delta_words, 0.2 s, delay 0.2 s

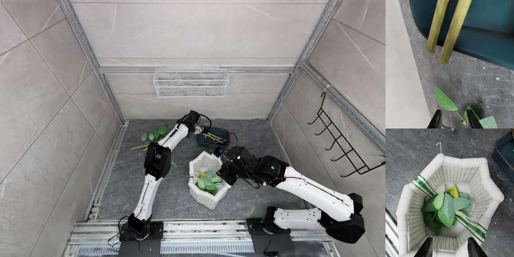R 132 653 316, -45 80 39, 66 1 75, 37. L -20 797 671, -4 82 57, -7 57 -82, 25. Camera 902, 1 76 65, 100 -1 0

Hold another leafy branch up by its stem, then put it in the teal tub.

R tipaway 0 open 1 L left 59 up 16 near 24 tipnear 8 ccw 8 tipright 7 open 1
